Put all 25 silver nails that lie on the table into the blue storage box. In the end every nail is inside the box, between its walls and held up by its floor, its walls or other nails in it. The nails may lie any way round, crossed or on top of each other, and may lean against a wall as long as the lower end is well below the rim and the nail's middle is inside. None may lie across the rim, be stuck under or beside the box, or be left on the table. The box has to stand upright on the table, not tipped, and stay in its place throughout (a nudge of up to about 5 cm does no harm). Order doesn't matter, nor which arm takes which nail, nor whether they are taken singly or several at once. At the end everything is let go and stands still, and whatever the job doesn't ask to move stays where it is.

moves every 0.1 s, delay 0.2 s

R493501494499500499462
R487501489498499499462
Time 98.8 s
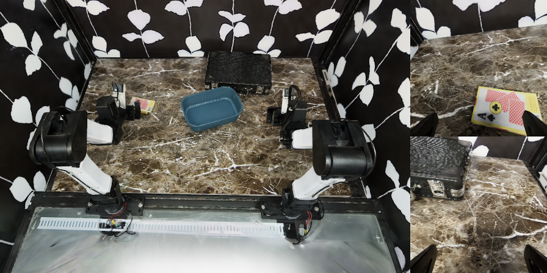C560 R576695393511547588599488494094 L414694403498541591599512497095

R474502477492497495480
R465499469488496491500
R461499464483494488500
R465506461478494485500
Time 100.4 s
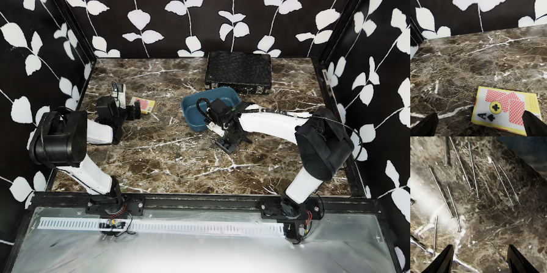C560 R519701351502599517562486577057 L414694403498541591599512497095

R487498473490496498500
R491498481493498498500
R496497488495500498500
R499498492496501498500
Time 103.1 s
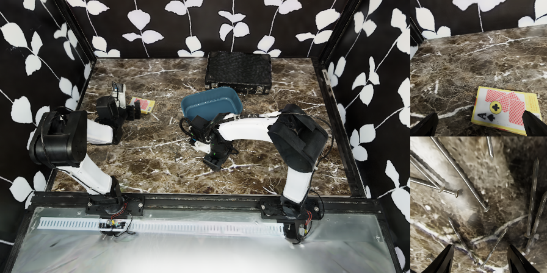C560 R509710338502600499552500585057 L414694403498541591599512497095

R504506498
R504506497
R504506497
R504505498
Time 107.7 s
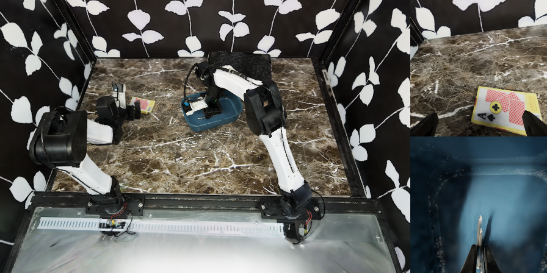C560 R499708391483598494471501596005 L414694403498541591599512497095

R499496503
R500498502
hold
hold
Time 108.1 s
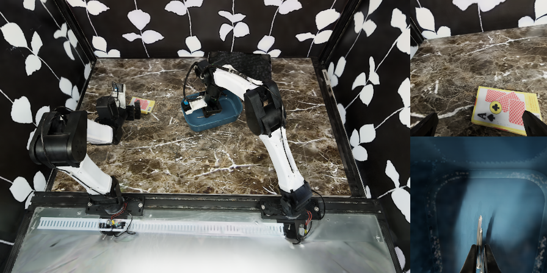C560 R498707392481598495470499595005 L414694403498541591599512497095

hold
hold
hold
hold
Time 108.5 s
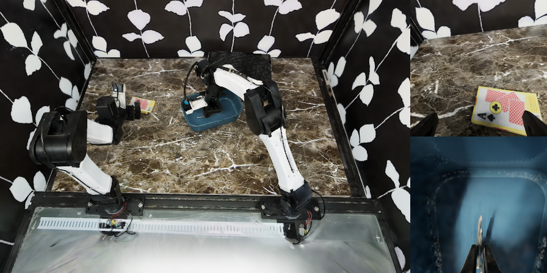C560 R498707392481598494469500595005 L414694403498541591599512497095

R499499500500500500517
R499498500500500500517
R500491500501501500514
R500485500502502501500
R499466498507508505500
R496446497513514509500
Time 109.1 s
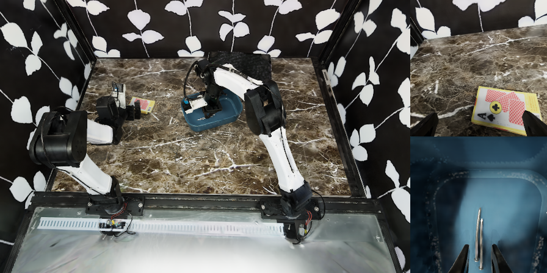C560 R498707392481598494469499595021 L414694403498541591599512497095

R487432488515521512500
R474424485517525514500
R458442472511528511500
R451466459503530507500
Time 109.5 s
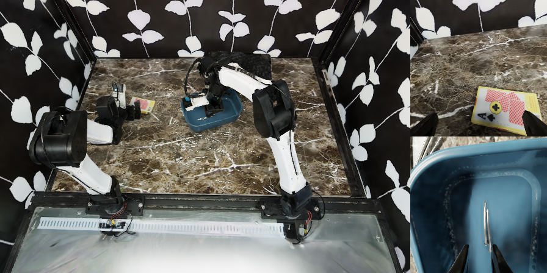C560 R499696389476597502482493598021 L414694403498541591599512497095

R452491454495532502500
R457504454492534498500
R468519465490534492500
R476534475489534486500
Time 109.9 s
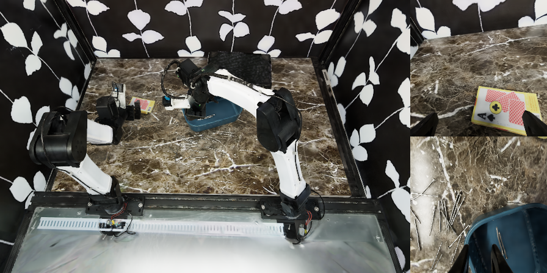C560 R481686374472595511503490599021 L414694403498541591599512497095

R491548489489530481500
R505554496489527477500
R512543501492521481500
R513530503496516486500
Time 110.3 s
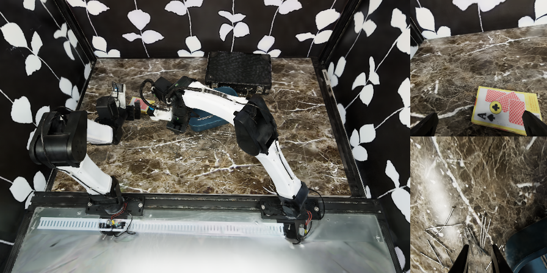C560 R471697365486599503528501596021 L414694403498541591599512497095

R512517502500511491500
R508510505502507495500
R505508507503505497500
R504510507503503497500
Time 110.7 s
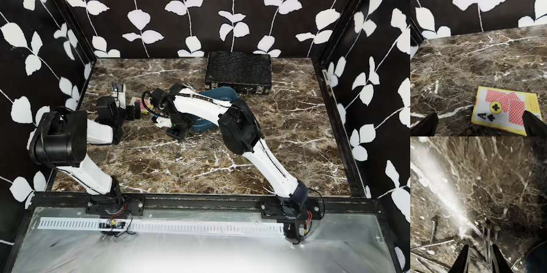C560 R473708365500600496541504591021 L414694403498541591599512497095

R504511506503502497500
R503510506503502498500
R503508506504502499500
R503507506504502498500
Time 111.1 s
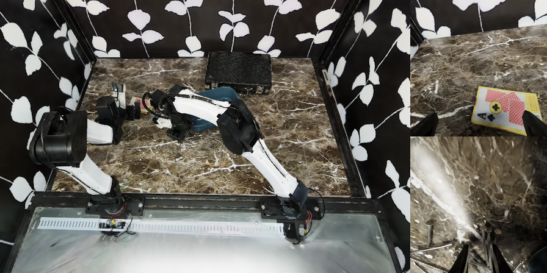C560 R474710364501600495543504590021 L414694403498541591599512497095

R504507505503502498500
R503504505503502498500
R503504505503502498500
R503504504503502498500
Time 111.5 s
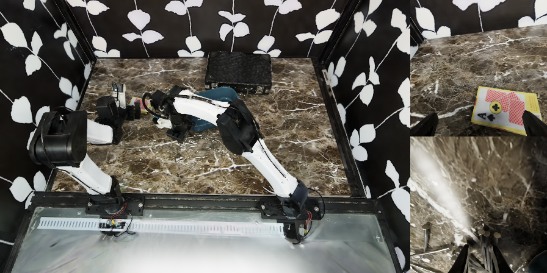C560 R474711365501600496543503590021 L414694403498541591599512497095

R503504504503502498500
R503504504503501498500
R503504503
R502503501
R502502501
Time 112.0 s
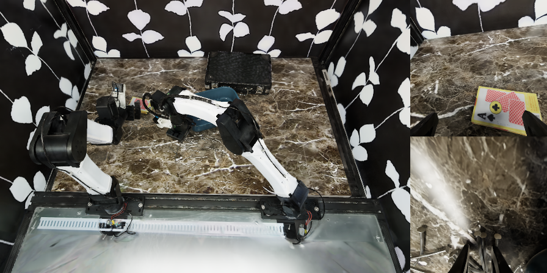C560 R474711366502600498544501590021 L414694403498541591599512497095

R502502501
R503502502
R503503501
R502502501
R502502501
R502502500
R502502500
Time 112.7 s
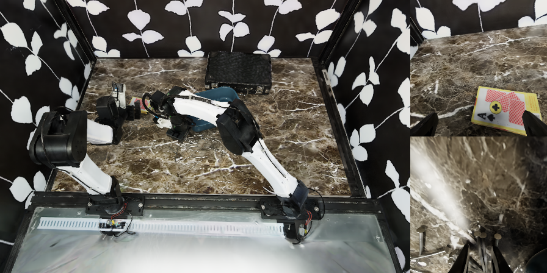C560 R474711366502600498544501590021 L414694403498541591599512497095

R502502500
R501502500
R502502500500500500478
R502501500500500500478
R501501498498500500492
R501501499498500500494
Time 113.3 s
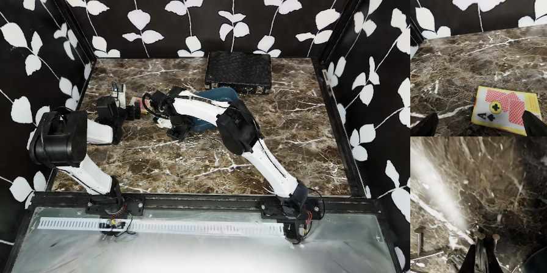C560 R474711366502600500544499590007 L414694403498541591599512497095

R501494498499500500495
R500488497499500501495
R498473496501498504495
R497458495503496507495
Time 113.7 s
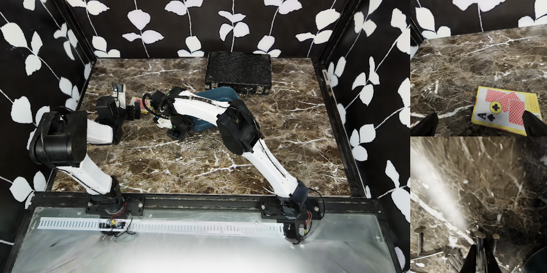C560 R474711366502600500544499590006 L414694403498541591599512497095

R494436494508492516495
R491415496514489526495
R493405509520486531495
R493404523523485534495
R503431542521483527495
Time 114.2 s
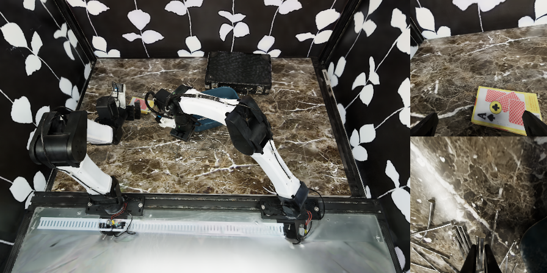C560 R478702363496600504540498592006 L414694403498541591599512497095

R517458554517482518495
R528483562514479509495
R534495563512476504495
R527509554506474501495
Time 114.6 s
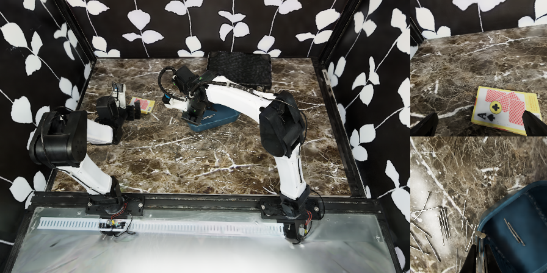C560 R485687376476595519531489594006 L414694403498541591599512497095

R519527544500473498495
R505536527494475497495
R495535509490477496495
R489521498491482499495
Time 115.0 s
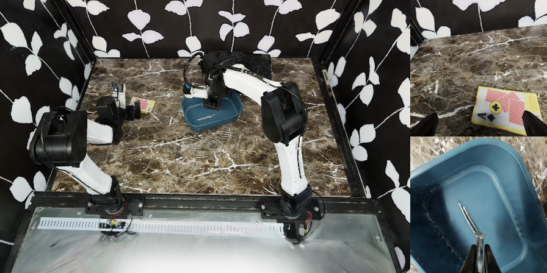C560 R501696395477596517516486598006 L414694403498541591599512497095

R487509496494487502495
R489498495497491504495
R489496496498494504495
R489496497498495504495
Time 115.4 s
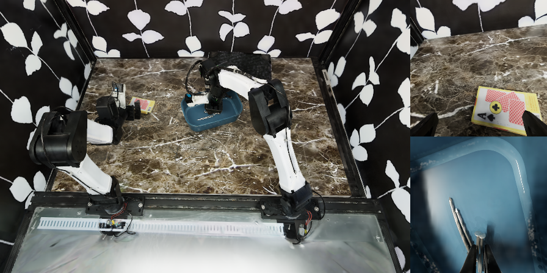C560 R502708397482598505502495600006 L414694403498541591599512497095

R489496497498496504495
R489496497498496504495
R489496497498496505495
R489496497498497505495
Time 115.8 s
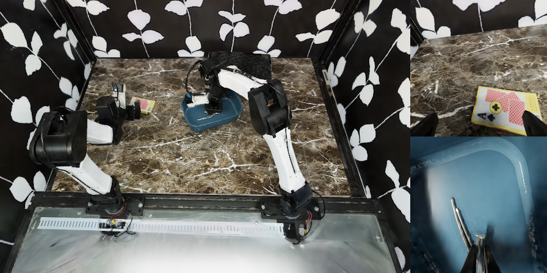C560 R502708397482598505500495600006 L414694403498541591599512497095

R489496497498497505495
R490496497498497504495
R492496497498498503495
R494497498
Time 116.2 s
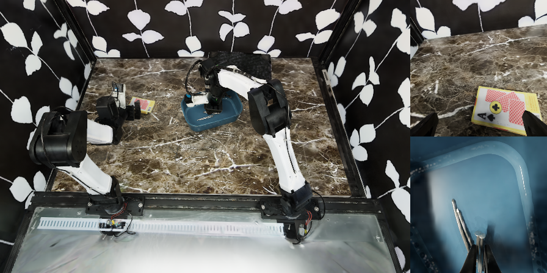C560 R501707396481598504499496600006 L414694403498541591599512497095

R496497498
R497498498
R498498499
R498498499
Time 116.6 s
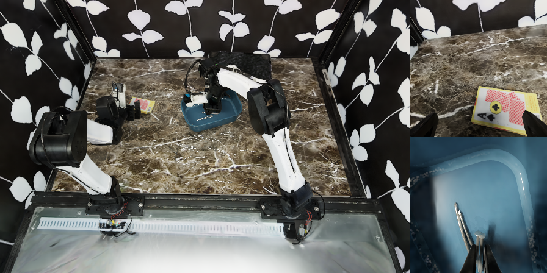C560 R500707396478598502498497600006 L414694403498541591599512497095

R499498499
hold
hold
hold
hold
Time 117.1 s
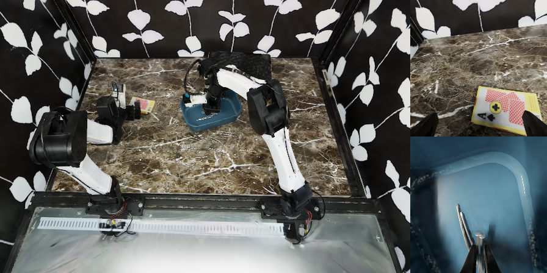C560 R499707396478598502497498600006 L414694403498541591599512497095

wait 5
R501498501501500500525
R501497501501500500525
R501490501502501501518
R501483501503502502500
R501465497508506507500
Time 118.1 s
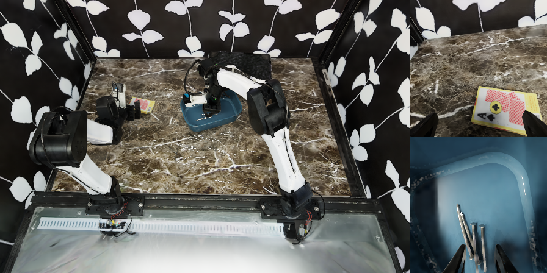C560 R499707396478598502497498600029 L414694403498541591599512497095

R501448493513511513500
R500435477514516517500
R495428468514520520500
R492448454507522517500
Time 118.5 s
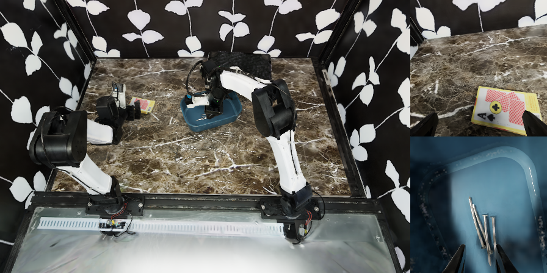C560 R501702391476597505502496600029 L414694403498541591599512497095

R492471445499523514500
R493504452493522508500
R495525461491522504500
R493538483494521505500
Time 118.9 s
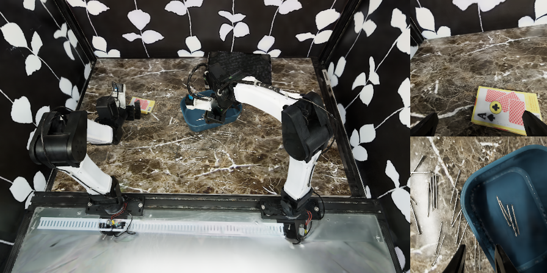C560 R500688372466593514520492598029 L414694403498541591599512497095

R492542497499520507500
R490533511504517508500
R488527517506513508500
R487519518506509507500
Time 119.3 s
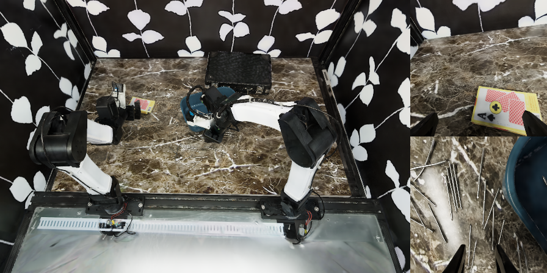C560 R500702360468594509536503593029 L414694403498541591599512497095

R490514516506507506500
R493511513505505504500
R494509511505503503500
R496508510504503502500
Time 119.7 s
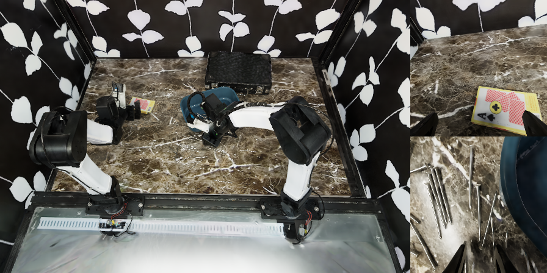C560 R498709362464593513543503590029 L414694403498541591599512497095

R498508508504502501500
R499507507503502501500
R500507506503502500500
R501506505502502500500
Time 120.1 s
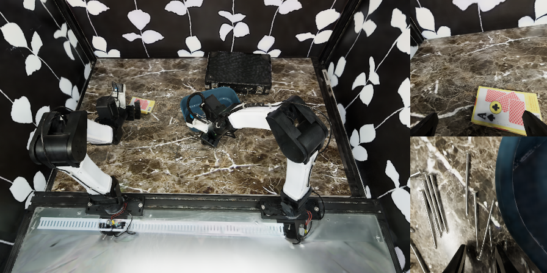C560 R496710364463592515543502590029 L414694403498541591599512497095

R501505505502502500500
R501504505503502500500
R501504505503502500500
R501504504
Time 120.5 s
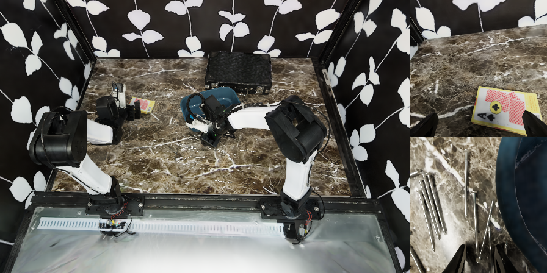C560 R496711364463592515543502590029 L414694403498541591599512497095

R502503502
R502503500
R502503499
R503503498
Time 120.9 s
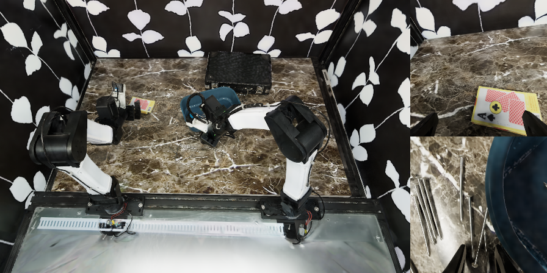C560 R496711365462591519544500590029 L414694403498541591599512497095

R503503498
R502503498
R502503498
R502503498
R502503498
R502503498
R502502498499500500470
R502501498499500500470
R503501498498500499489
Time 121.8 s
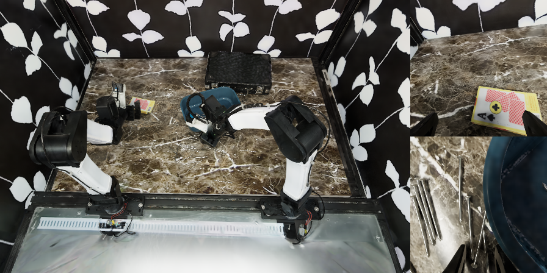C560 R496711365462591519545500589020 L414694403498541591599512497095

R503501498
R503501494
R502500491
R501492486498499497497
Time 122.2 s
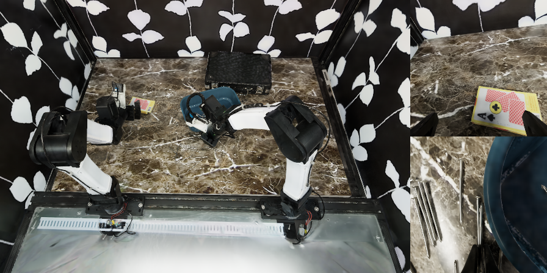C560 R495711366462590519545500589004 L414694403498541591599512497095

R501483479498498497497
R503466477497496496497
R506448480498495496497
R506427496503494499497
R501410511508493504497
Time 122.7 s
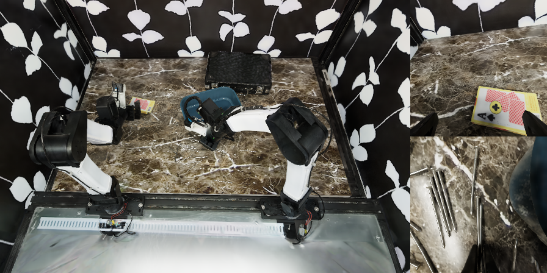C560 R497710359467593514543501590004 L414694403498541591599512497095

R497418532512491507497
R497434546514491507497
R497462565513490504497
R492482575513487502497
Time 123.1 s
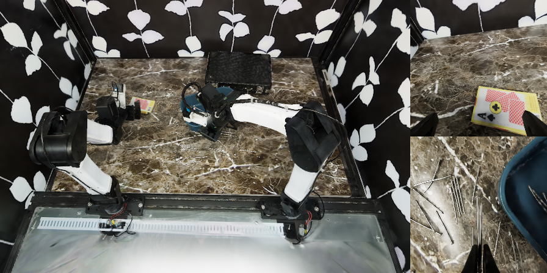C560 R497691363467593516538497593004 L414694403498541591599512497095

R487506577509485498497
R486518572506483496497
R487522551500484494497
R490522531496485493497
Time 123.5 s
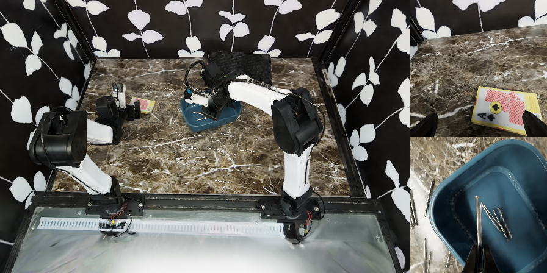C560 R498694386470593520531490595003 L414694403498541591599512497095

R492514512495488496497
R494507504497491498497
R495497502499494501497
R496496502499495501500
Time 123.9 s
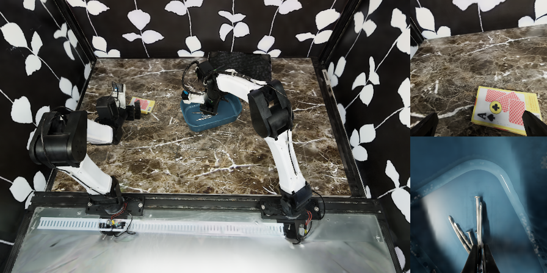C560 R497707396478597511520494598003 L414694403498541591599512497095

R495494503500496502500
R495494503500497502500
R496494502500498503498
R496494502500498503498
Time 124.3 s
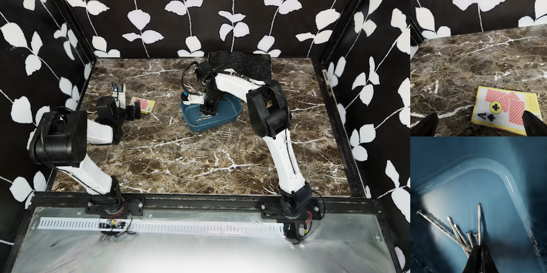C560 R497708396479597509517495598002 L414694403498541591599512497095

R496494502500498503498
R496494502500498503498
R496494502500498503499
R496494502
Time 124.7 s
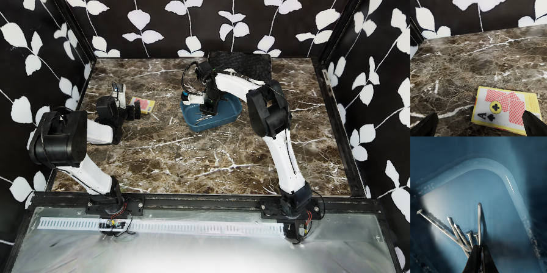C560 R497708396478597509517495598002 L414694403498541591599512497095

R497494502
R497494503
R498494503
R498494504
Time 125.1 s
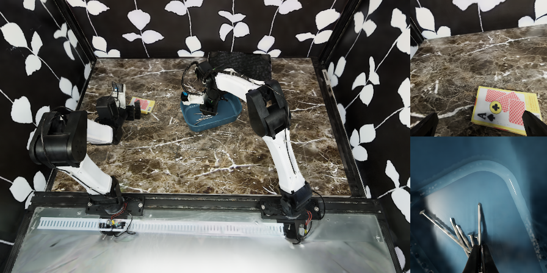C560 R497708395477597507515496599002 L414694403498541591599512497095

R499496503
R499496503
R499496502
R499496502
R499497502
R499497502
R499497502
R499497502
R499497501
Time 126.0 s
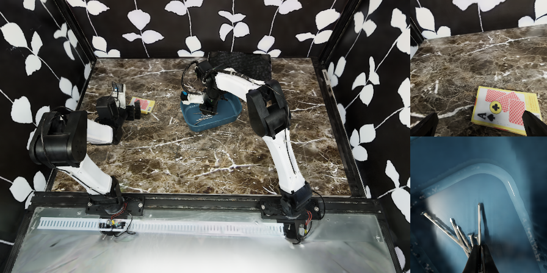C560 R496707396476597507515496599002 L414694403498541591599512497095

R499497501
R500497501
R500497501
R500498501
R500497501
R500498501
R500498500
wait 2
R500498500501500500540
R500497500501500500540
R501490500502501500540
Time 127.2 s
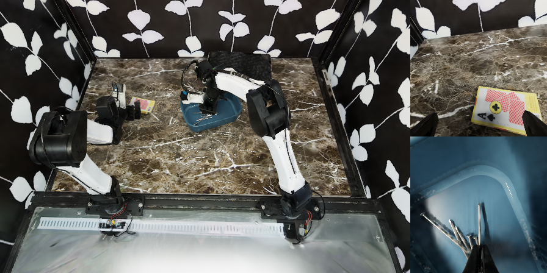C560 R496707396476597508515496599008 L414694403498541591599512497095

R501483500503501501516
R500461497508504505508
R499444494512506508500
R493441477511508508500
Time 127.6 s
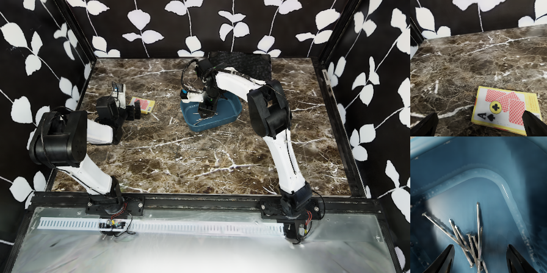C560 R496704397475596510515494599055 L414694403498541591599512497095

R484447465508508507500
R475473445499508500500
R472496433491509494500
R476517427485511487500
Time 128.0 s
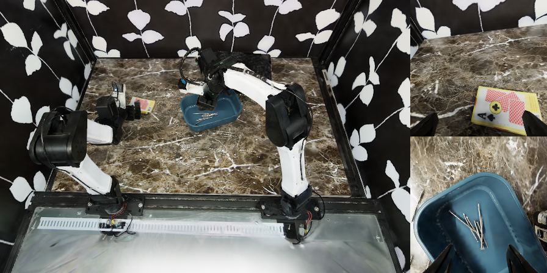C560 R492683390466591524522483596055 L414694403498541591599512497095

R482526425482512483500
R490538439482513478500
R494552453482513475500
R504568474484513473500
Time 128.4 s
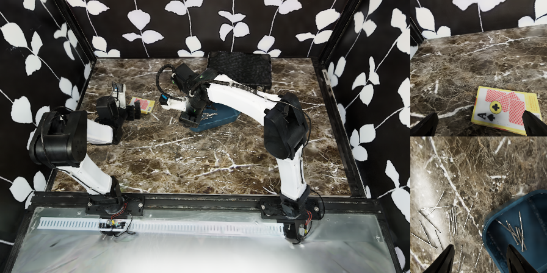C560 R480681367473595515524492597055 L414694403498541591599512497095

R513575485485512473500
R517562494491509479500
R514547499495506486500
R511533500498504491500
